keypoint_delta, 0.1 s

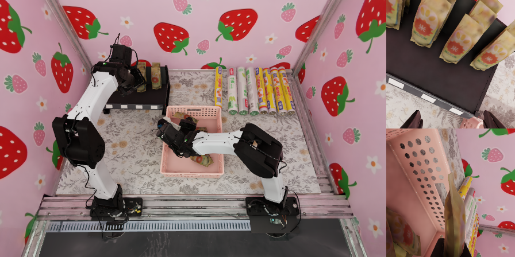R -25 769 500, 14 39 91, 27 -90 34, 15. L -257 677 623, -1 84 54, 87 -26 42, 63. Camera 889, -1 86 51, 100 1 0

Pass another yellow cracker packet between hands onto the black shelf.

R486493497493463517485468507 L514492482498518482513522444
